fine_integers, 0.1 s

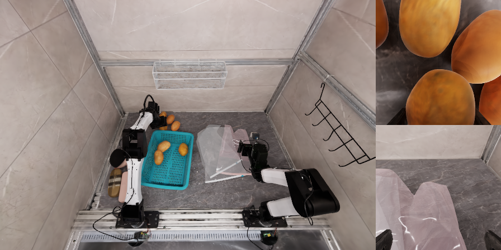R 374 -300 122, 94 -13 -32, -13 -99 5, 92. L 576 244 47, 39 -22 -90, 6 -96 26, 61. Camera -128 60 879, 65 0 -76, -1 -100 -1
37365,-30024,12214,24634,-1149,17634,9240,57561,24389,4719,28359,1535,5605,6098

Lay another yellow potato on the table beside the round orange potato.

37372,-30011,12235,24629,-1150,17645,9240,58094,24596,5309,28265,1600,6080,5670
